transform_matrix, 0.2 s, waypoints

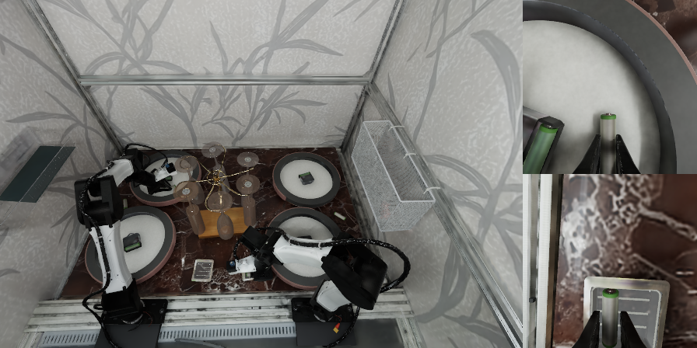R 118 -81 18, -6 28 -96, 99 14 -3, 19. L 486 306 29, 22 -50 -84, -91 -42 1, 14. Camera -139 -90 904, 63 -2 -78, -1 -100 1
right matrix: -0.128 0.990 -0.064 0.118 0.949 0.141 0.282 -0.081 0.289 -0.025 -0.957 0.018; gripper: 0.019
left matrix: 0.357 -0.908 0.221 0.486 -0.760 -0.420 -0.496 0.306 0.544 0.009 -0.839 0.029; gripper: 0.014

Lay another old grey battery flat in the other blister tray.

right matrix: -0.116 0.992 -0.053 0.121 0.948 0.127 0.292 -0.080 0.296 -0.016 -0.955 0.056; gripper: 0.020
left matrix: 0.370 -0.905 0.212 0.482 -0.758 -0.426 -0.493 0.306 0.536 0.022 -0.844 0.064; gripper: 0.000
